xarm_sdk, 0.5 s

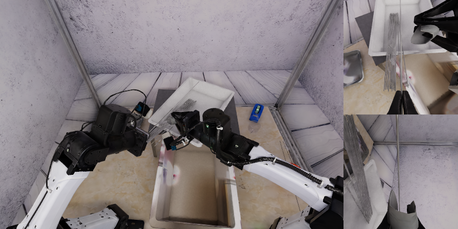R 294 89 383, 64 75 -16, 10 12 99, 21. L 211 182 374, 64 -38 -66, -51 -86 0, 2. Camera -150 43 883, 67 9 -74, 9 -100 -4
right.set_servo_cartesian([294.4, 89.4, 382.9, 99.2, 0.2, 139.7])
right.set_gripper_position(186)
left.set_servo_cartesian([211.1, 181.7, 373.6, 179.8, -48.3, -30.2])
left.set_gripper_position(16)

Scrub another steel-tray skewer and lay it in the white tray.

right.set_servo_cartesian([293.8, 89.1, 376.6, 99.3, 0.1, 139.3])
right.set_gripper_position(161)
left.set_servo_cartesian([207.7, 173.9, 375.1, 179.7, -48.9, -32.0])
left.set_gripper_position(0)
